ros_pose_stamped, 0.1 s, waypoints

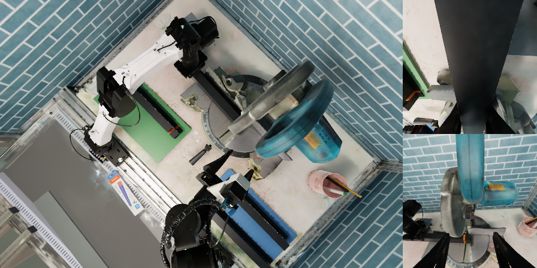R 307 -68 412, 97 3 -23, 1 -100 -7, 63. L 450 238 115, -1 -11 -99, 100 -6 -1, 30. Camera 280 24 909, 3 4 -100, 70 -71 0
right_pose: {position: {x: 0.3068, y: -0.0683, z: 0.4124}, orientation: {x: -0.785, y: 0.016, z: -0.619, w: 0.029}}
right_gripper: {position: 0.0629}
left_pose: {position: {x: 0.4502, y: 0.2382, z: 0.1146}, orientation: {x: 0.727, y: 0.685, z: -0.041, w: 0.035}}
left_gripper: {position: 0.0299}

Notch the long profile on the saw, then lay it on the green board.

right_pose: {position: {x: 0.3227, y: -0.0715, z: 0.4480}, orientation: {x: -0.776, y: 0.035, z: -0.629, w: -0.027}}
right_gripper: {position: 0.0636}
left_pose: {position: {x: 0.4527, y: 0.2362, z: 0.1130}, orientation: {x: 0.725, y: 0.687, z: -0.040, w: 0.038}}
left_gripper: {position: 0.0000}
